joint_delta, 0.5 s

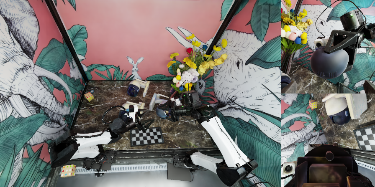R joints 25 67 75 -56 -43 64, 212 -83 320, 17 82 -55, -31 -49 -82, 69. L joints -54 66 23 59 9 -29, 186 -6 311, 42 -87 26, -86 -28 43, 93. Camera -130 53 920, 62 0 -79, 6 -100 4

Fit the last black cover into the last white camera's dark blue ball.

R494499526501445503459 L494484485525513503501
